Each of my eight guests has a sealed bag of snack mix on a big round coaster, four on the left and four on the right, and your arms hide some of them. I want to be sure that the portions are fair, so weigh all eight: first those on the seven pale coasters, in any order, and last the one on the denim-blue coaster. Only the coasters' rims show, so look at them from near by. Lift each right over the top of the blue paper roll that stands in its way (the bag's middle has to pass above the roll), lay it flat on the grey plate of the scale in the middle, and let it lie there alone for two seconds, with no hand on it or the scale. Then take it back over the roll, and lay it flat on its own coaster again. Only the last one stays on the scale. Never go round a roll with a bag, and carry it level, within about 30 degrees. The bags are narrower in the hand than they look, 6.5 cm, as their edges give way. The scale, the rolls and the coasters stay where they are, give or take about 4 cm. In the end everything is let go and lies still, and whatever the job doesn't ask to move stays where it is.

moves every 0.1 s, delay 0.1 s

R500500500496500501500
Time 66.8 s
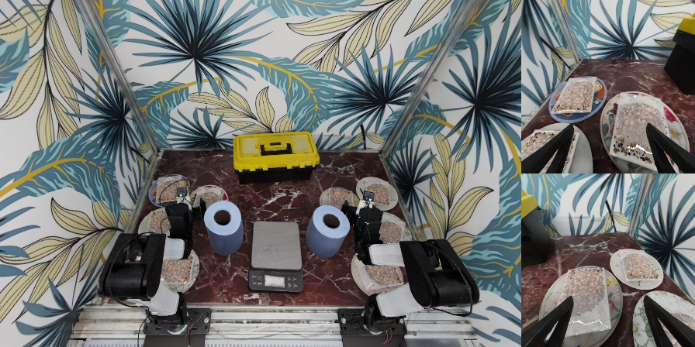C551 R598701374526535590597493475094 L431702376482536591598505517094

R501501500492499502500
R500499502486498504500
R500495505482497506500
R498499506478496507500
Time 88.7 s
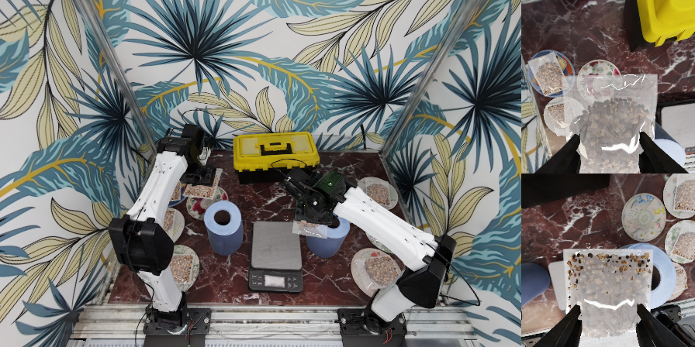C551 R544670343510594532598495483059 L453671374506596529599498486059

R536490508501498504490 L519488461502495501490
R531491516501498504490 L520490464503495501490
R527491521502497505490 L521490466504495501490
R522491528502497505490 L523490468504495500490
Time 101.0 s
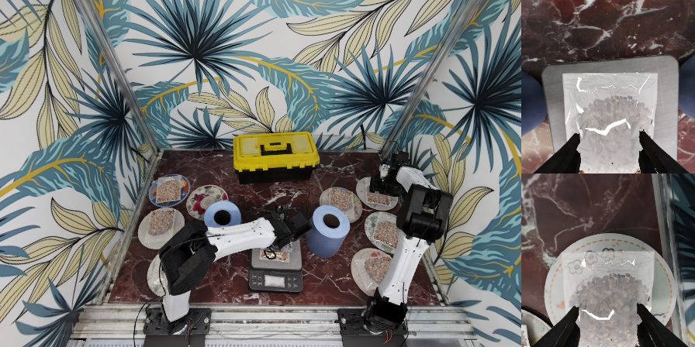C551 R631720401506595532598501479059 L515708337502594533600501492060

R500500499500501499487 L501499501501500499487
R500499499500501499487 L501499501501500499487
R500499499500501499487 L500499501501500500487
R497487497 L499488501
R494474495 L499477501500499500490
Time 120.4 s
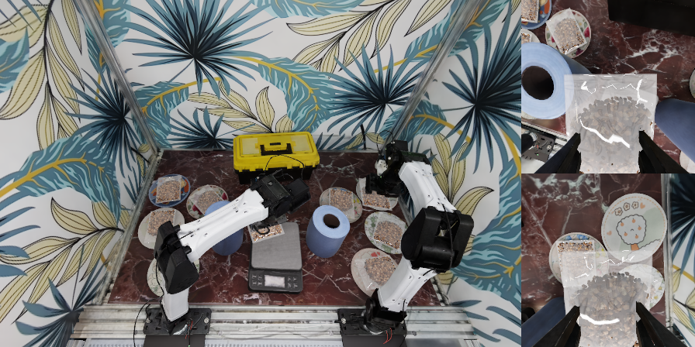C551 R610689378504597523598500482059 L504675341485593535595503532059

R523515538510497499490 L526520496500506500490
R523514539510497499490 L525523497500507498490
R524513540511497499490 L520530497500507498490
R525512541511497498490 L518534497499508497490
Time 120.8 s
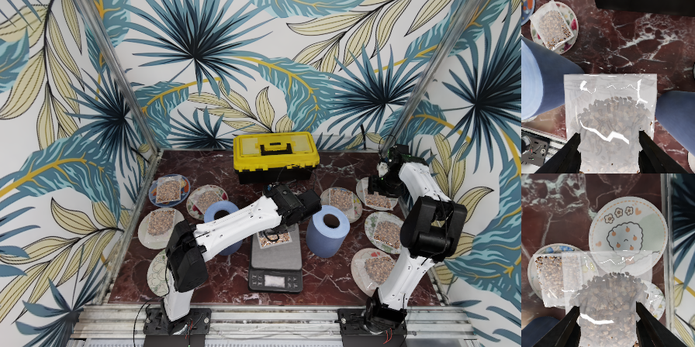C551 R618701385504597523598500481059 L510683339485593534597507525059

R524513541511497498490 L518536498499508495490
R524514540510497499490 L519534499499508493490
R516504533510497499490 L518521499500506493490
R514503530509497499490 L518517500500505492490
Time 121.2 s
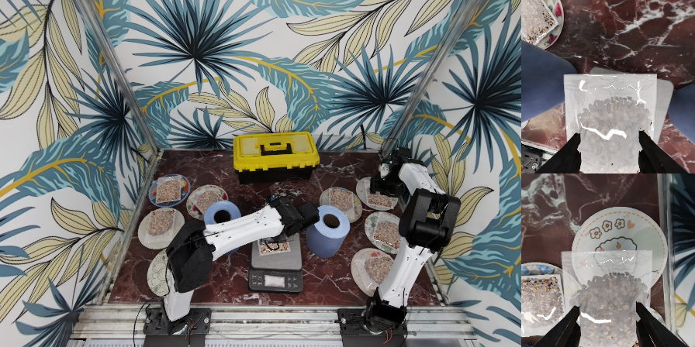C551 R626711392505597524598500481059 L511696337485593533598509519059

R512502527509497499490 L517515500501504492490
R512504529509497499490 L514518499500504493490
R510502524508497499490 L513511499500503494490
R508501521508498499490 L514507500500503493490
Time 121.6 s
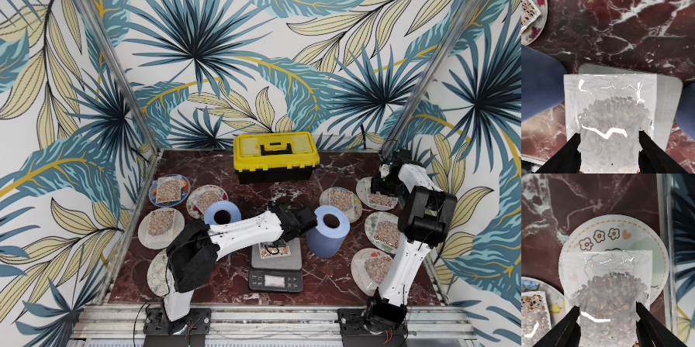C551 R629716395505597525598500482059 L512702337488594533598506516059

R505498521508498499490 L512507500500502494490
R505498521509498499490 L510509499500502495490
R505499519508498500490 L509507499500502496490
R505499518507498500490 L510506499500502496490
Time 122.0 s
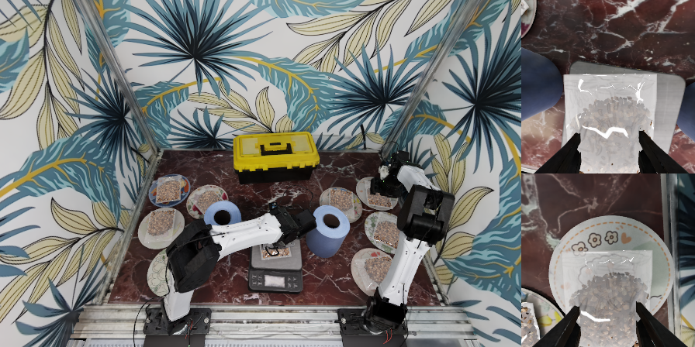C551 R630718396505596526598500482059 L513705338491594534599504515059

R504499516507498500490 L509506499499502496490
R504500516507498500490 L508508499499502496490
R504500517507497500490 L508508498499501497490
R503500515506498500490 L508506499499501497490
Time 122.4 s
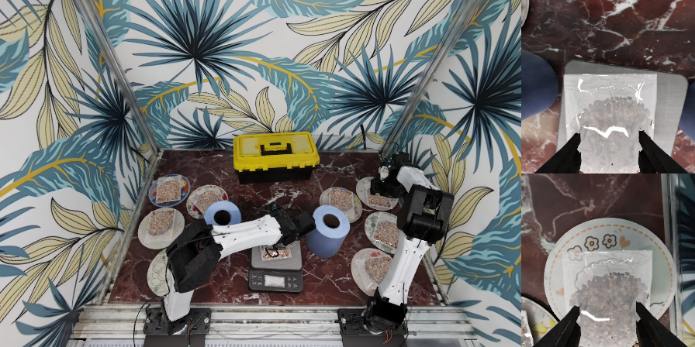C551 R630720397505596527598500482059 L513707337492594534599504514059

R502499514506498500490 L508503499499501497490
R502499514505498500490 L507502499499501497490
R502499514505498500490 L506502498499501497490
R502499513505498500490 L506502498499501497490
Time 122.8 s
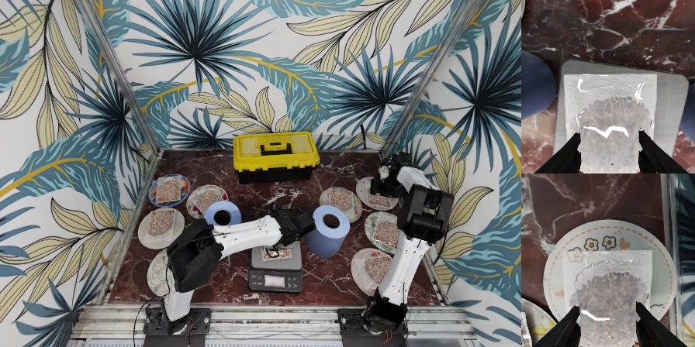C551 R631720398505596527598500482059 L514707338492594535599503514059

R502499512505498500490 L506501498
R501499511505498500490 L506500499
R500499509504498500490 L504499499
R500499506 L503499499
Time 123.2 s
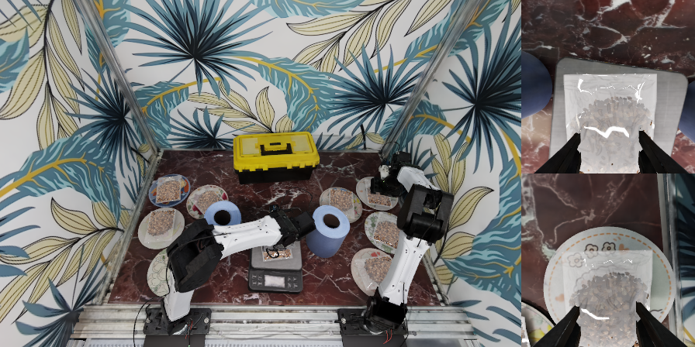C551 R631720400505595531599500483059 L515708337494594534599501514059

R499499503
R499499502
R498499501
hold
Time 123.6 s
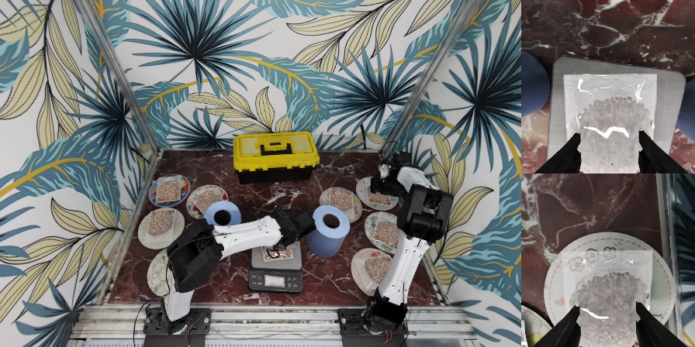C551 R631720401505595532599500484059 L515708337495594534599501513059

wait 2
R500498500500501500536 L500499500500500500536
R500498499500501500536 L500498501500500500536
R500486497499501500524 L500487500500500500524
R500474495 L500476500
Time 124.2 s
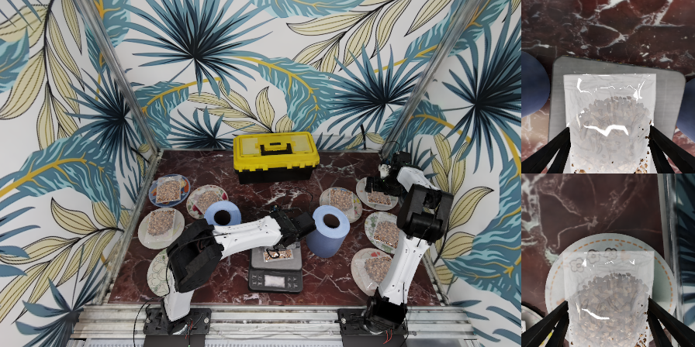C551 R631720401504595532599501484093 L515708337495594533599501513093

R499468486499503499500 L500462500
R497467476499505499500 L499453500
R495466469499506499500 L495451498
R495470462500509499500 L493464497
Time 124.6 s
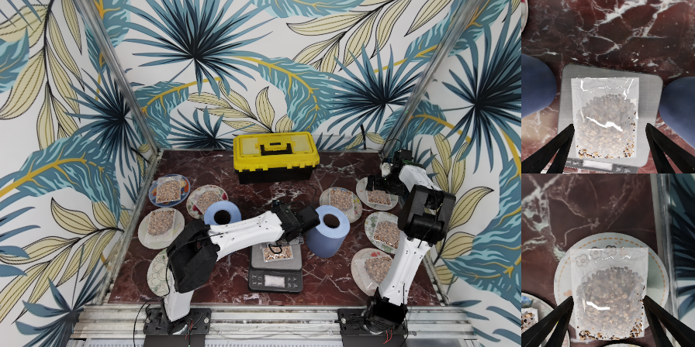C551 R630715399504595532599502483093 L517699338496594534599500513093

R496478458500510499500 L491479495
R497485454500512499500 L492491495
R500486455500512498500 L494494496
R504483457502513496500 L497494498
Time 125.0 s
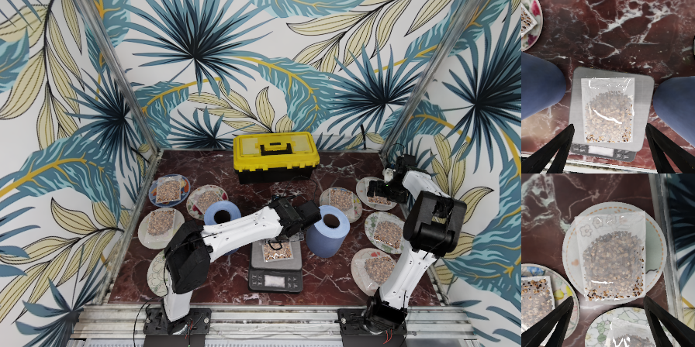C551 R626712384504596529597504475093 L516693338495594534599501513093

R506480458502513496500 L498493499
R507480458502513496500 L499493499
R508481458502513496500 L500493500
R507486458501513496500 L501494500
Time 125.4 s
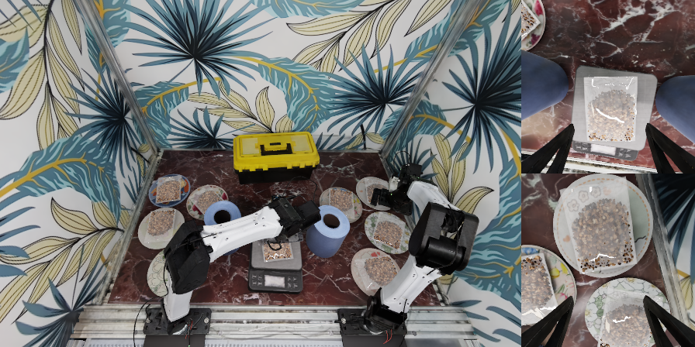C551 R626708372508595530594503465093 L515692337494594533599502513093

R506488461501512497500 L501497500
R505491467500511497500
R505492477500508497500
R504493480500507497500
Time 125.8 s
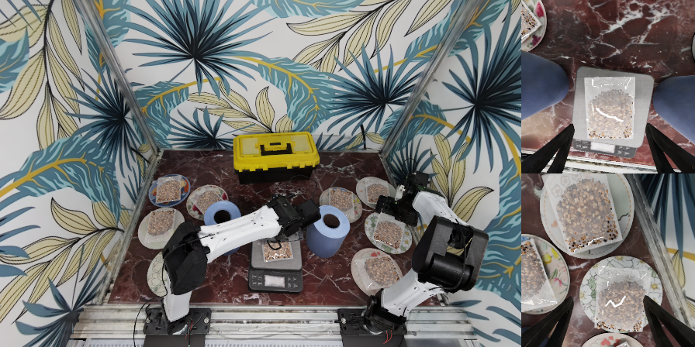C551 R627706363511595529590503458093 L515691337495594534599501513093

R503494480500506497500
R503494478500505497500
R504492480500505496500
R504492482500504496500
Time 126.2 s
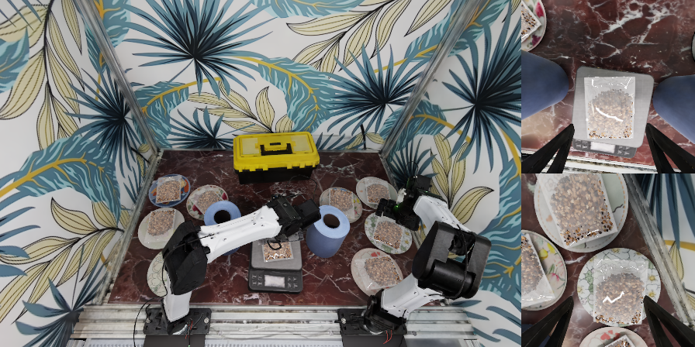C551 R626706360511595529589503455093 L515691337495594534599501513093

R504493482500504497500
R503494481499504497500
R503495482499504497500
R502496485499504497500
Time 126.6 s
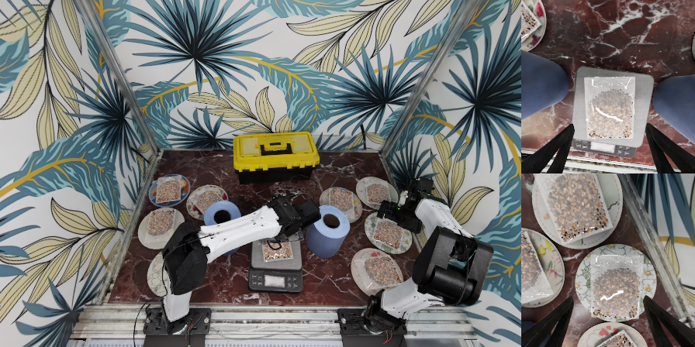C551 R627705357512595530589503454093 L515691337495594534599501513093

R503496487499503497500
R503497488499503497500
R503496489499503497500
R503496490499503497500
R503495490499503497500
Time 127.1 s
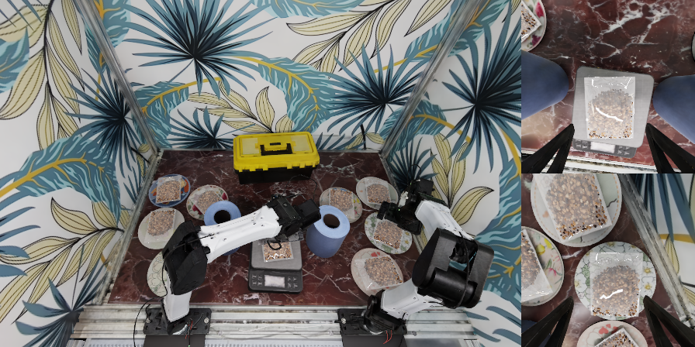C551 R627705356513595529588502453093 L515691337495594534599501513093

R503496491499503498500
R502499493
R500502495
R499502497
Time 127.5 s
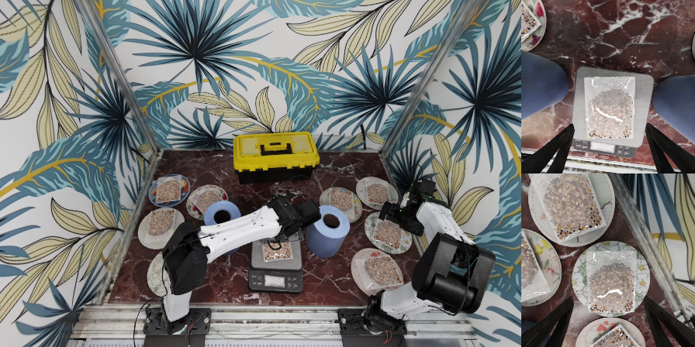C551 R628703354516594529587500451093 L515691337495594534599501513093

R499501499
hold
hold
hold
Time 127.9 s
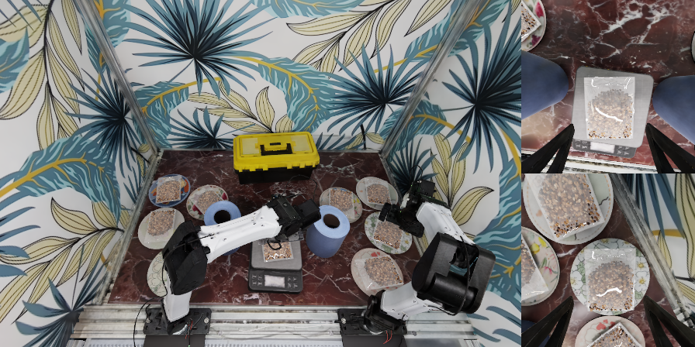C551 R627704354516595528587500451093 L516691337495594534599500513093

hold
R502513502500498500500 L500514500
R503524502 L500525500
R504531503 L499531500
R504525504 L501522502
R504519507502497500500 L504518503
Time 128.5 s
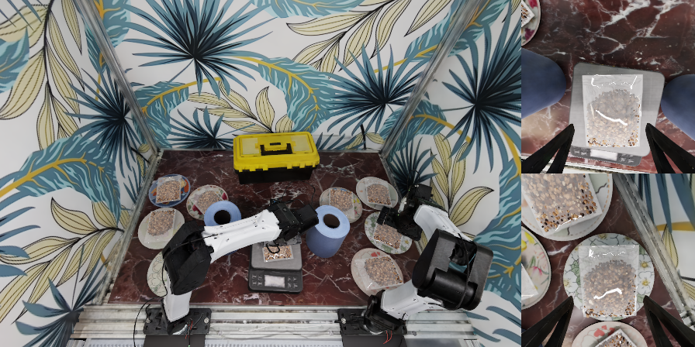C551 R627711352515596525587500451093 L514698336494594533599502513093

R504515509504497499500 L504517504
R502517507503498499500 L501520502
R501517505 L500519502
R501514506 L500518502
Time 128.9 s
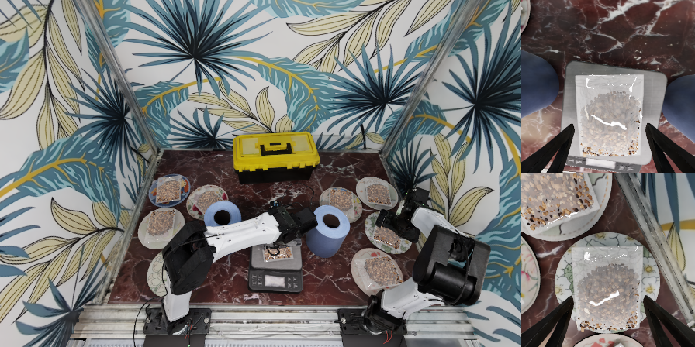C551 R628714353516595527587499451093 L515701337496594534599499513093

R501512507 L500518502
R500513506 L500519502
R500513505 L499519501
R500513504 L498518501
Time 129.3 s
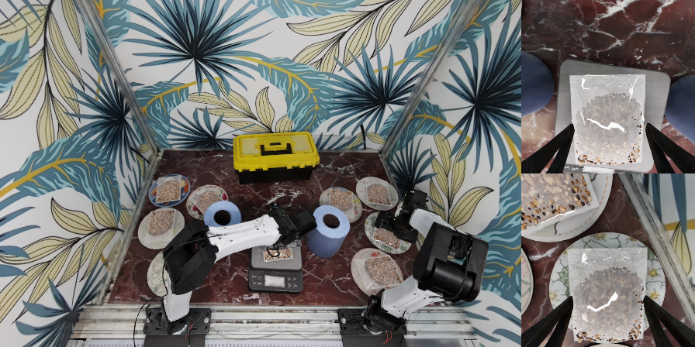C551 R629718353516595528587499451093 L516704337497594534599498513093

R500509504 L498514501
R499507504 L498512501
R499505503 L498510501499500503500
R499505502 L497510501499500503500
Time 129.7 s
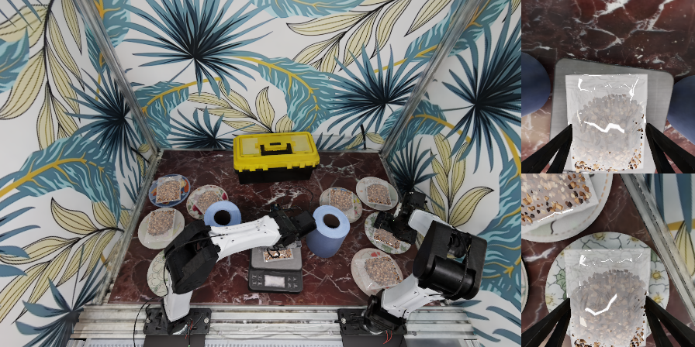C551 R629719354517594528587499451093 L516706337497594535599498513093

R499505502 L497510500499500503500
R498505502 L497509501499500503500
R499505502 L496508501499500503500
R499503501 L497505501
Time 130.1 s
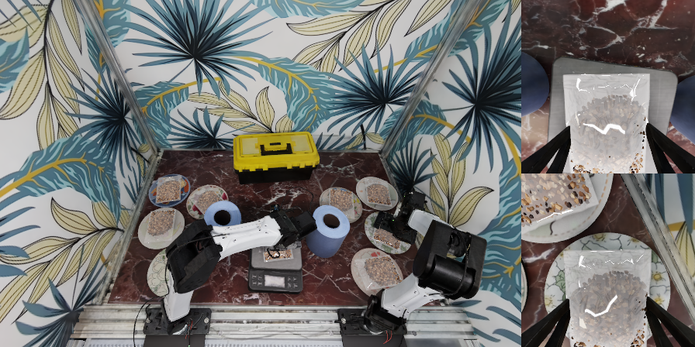C551 R629720354516594528587499451093 L516708337496594534599500513093

L497502501
L498501501
hold
hold
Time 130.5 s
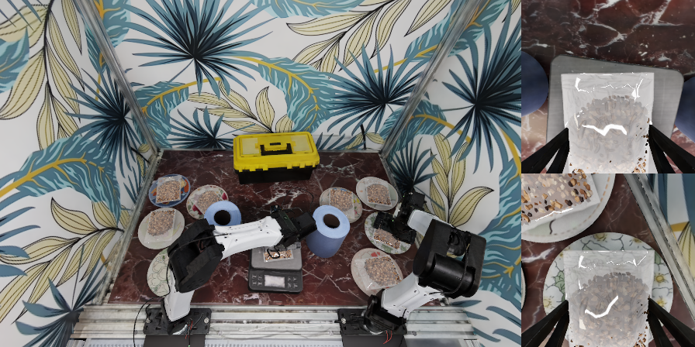C551 R629720354516594529588500452093 L516708337495594533599500513093

hold
R500500500500500501460 L499500500500500500460
R500500500500500501460 L499500500500500500460
R500500500500500500471 L499500500500500500470
R500500499499500500485 L500499500500500500486
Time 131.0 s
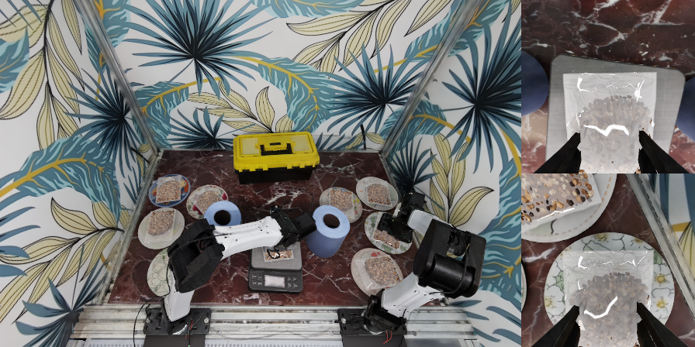C551 R629720354516594529588500452060 L516708337495594533599501513060

R500500499499500500486 L500500500500500500487
R500500499499500500487 L500499500500500500487
R500500499499500500487 L500499500500500500487
R498487499 L499487500
R496474498 L499474501
R486453495500498500490 L495451503
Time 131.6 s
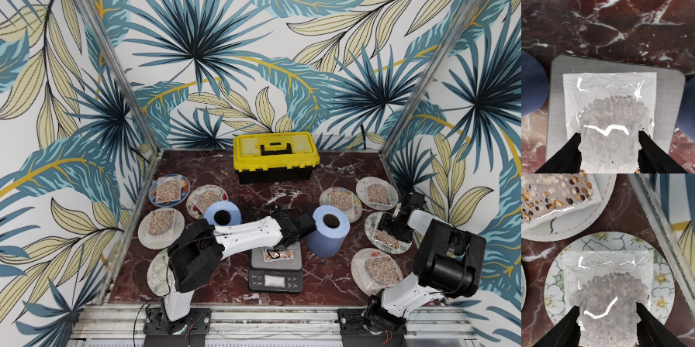C551 R628720353514595526588500452059 L515708336494594533599502513059

R479433495502497499490 L494430507501501499490
R468422493503496499490 L485419509
R462424488502496500490 L474415508502501499490
R458433480499498501490 L460423505
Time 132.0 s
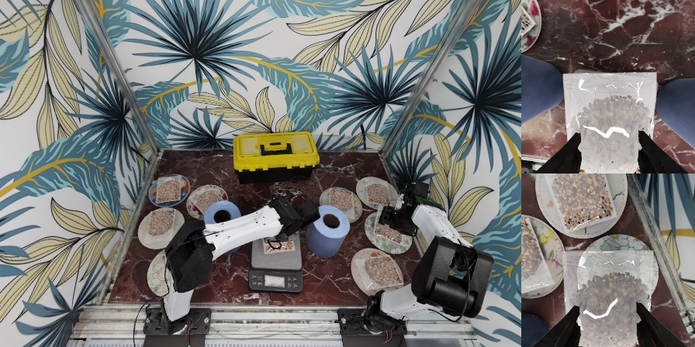C551 R621702354514594531591501458059 L515692340494594534599501513059

R458439476496499501490 L453432503
R462448477496500501490 L454450501
R467455479497501500490 L462462499
R472463479498502500490 L470471498
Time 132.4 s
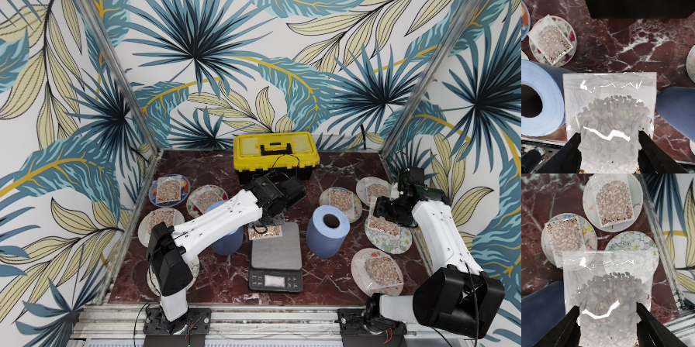C551 R607683351510595531593502464059 L502675343493594534599503514059

R471467481498502499490 L469476498500502498490
R469467485 L464477500500502497490
R479474489501503498490 L472482498500502497490
R479478490502504498490 L471485497500502497490
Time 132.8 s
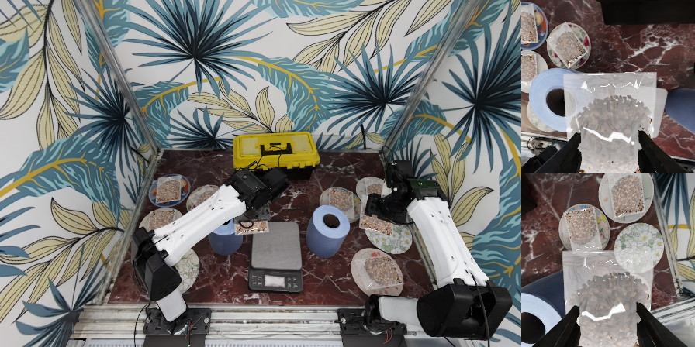C551 R596675347508596528595501468059 L491670344491594534599504515059

R476480490502504498490 L470489496500503497490
R467479492503503498490 L463492495500502496490
R463479494505503499490 L460489497502502495490
R465484495504505498490 L462488496503502494490
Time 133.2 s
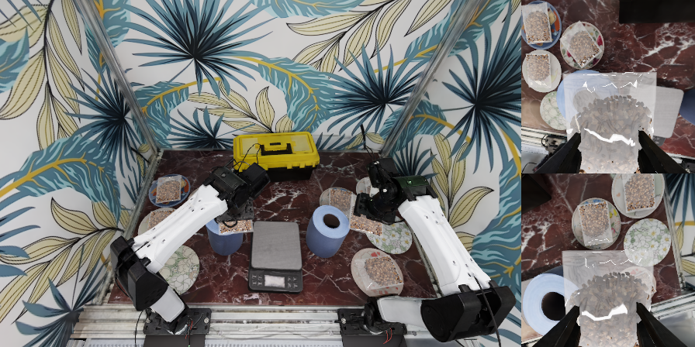C551 R583670344507596528596501471059 L477669343490595531599505516059

R466488496503506498490 L465489495503503494490
R466490498503506498490 L467491493503504495490
R466490499504506498490 L467492491503504495490
R465489499505505498490 L468492488504504495490
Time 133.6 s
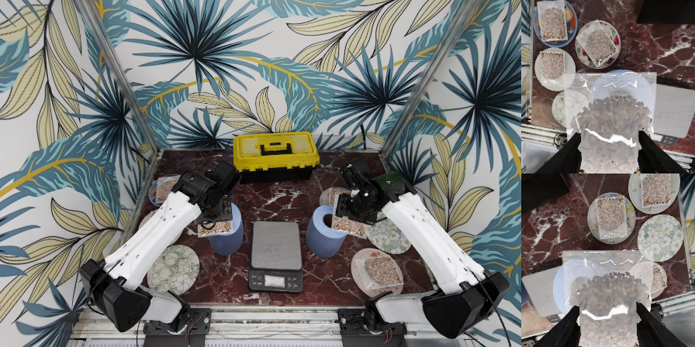C551 R569669343508596527596500473059 L462668340491595530598504517059

R465489500505505498490 L468492487504504495490
R465490500505505498490 L469494486504504496490
R465491501505505498490 L470496486504505496490
R465492500505504498490 L472502485504505496490
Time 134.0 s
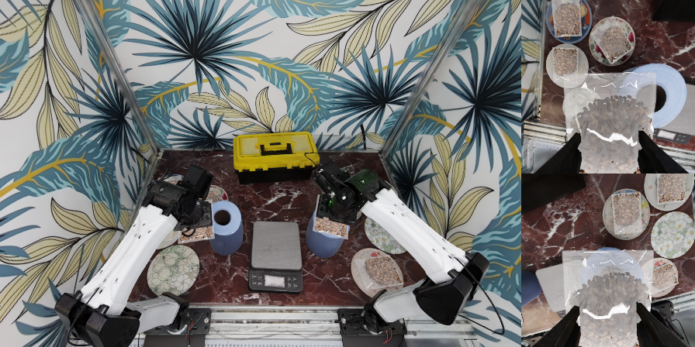C551 R554669342508596528597499475059 L449668335491595531598503518059

R465492500505504498490 L473505485504505496490
R465494499505504498490 L476510486504506496490
R465495499505503498490 L479514488505507497490
R466499498505503498490 L483519490505507497490
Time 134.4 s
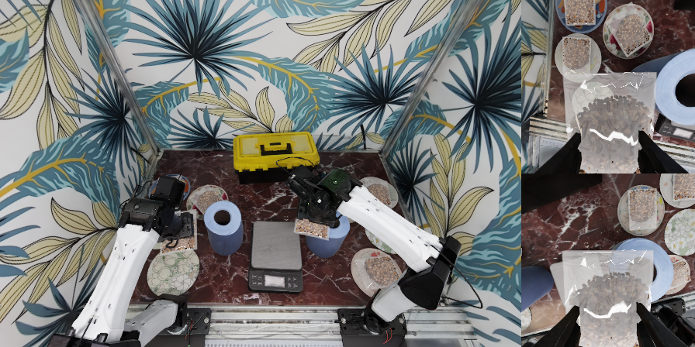C551 R540669341509595529597498477059 L437674328491595529598503520059

R466502498505503498490 L486522493506507497490
R468507497505502498490 L489524496507507497490
R469511497505502499490 L491525498508507497490
R472517498505501499490 L493526500508507498490
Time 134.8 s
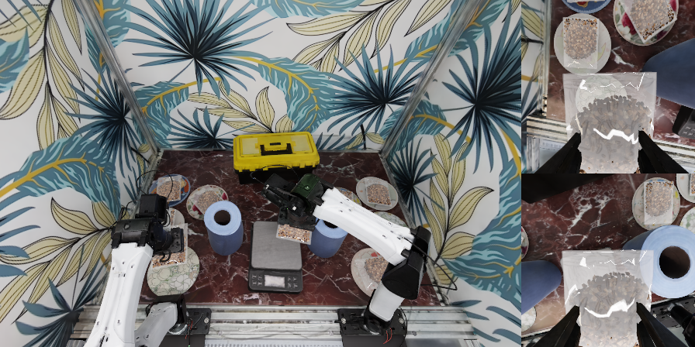C551 R529673339510595529598496478059 L431684322493596526598502519059

R473521500505501500490 L493526502509507498490
R478527501505501501490 L494527504509506499490
R483534501505501501490 L494528504509506499490
R488538502504501501490 L495528506509506499490
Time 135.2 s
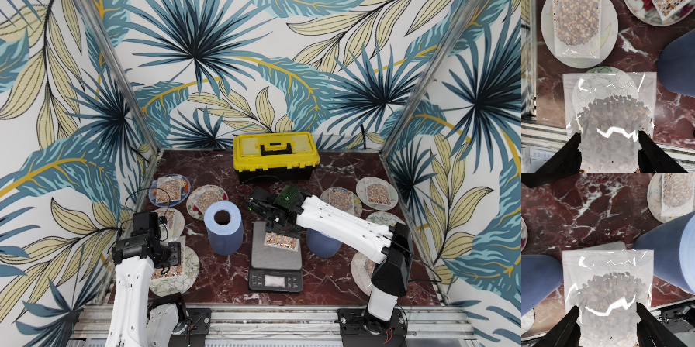C551 R521683336510595529598495480059 L427698316494597525598501517059

R488539504505500502490 L494529507509505500490
R490525505505501502490 L497515512510505500490
R491522505505500502490 L498513514510505500490
R491520505505500503490 L498511515511504500490
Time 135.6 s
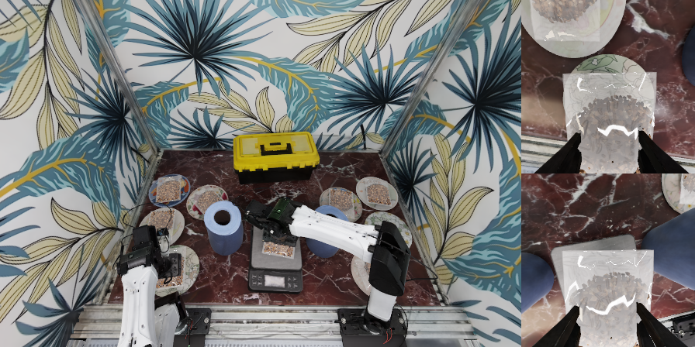C551 R519694336510595529598495481059 L426708313495597525599501516059

R495523504504500502490 L498515512510503500490
R497516503504500501490 L499508512509503500490
R495512504504500501490 L499504516509503500490
R496510504504501501490 L499502517509502500490
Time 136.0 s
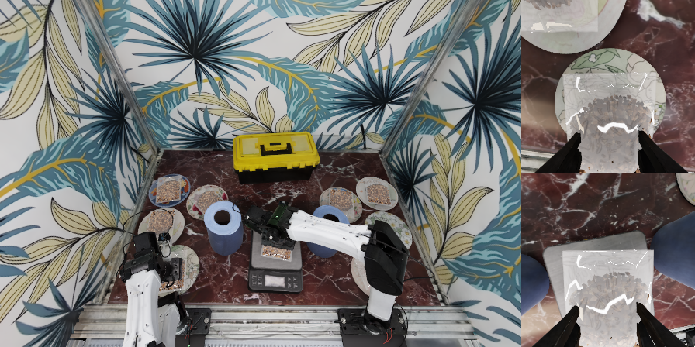C551 R518701336509595530598497481059 L425714313495596527599501515059

R498511503503500500490 L499504515508502499490
R500511502 L500504513508502499490
R500509502 L500502513508502499490
R499508502 L500502513508502499490
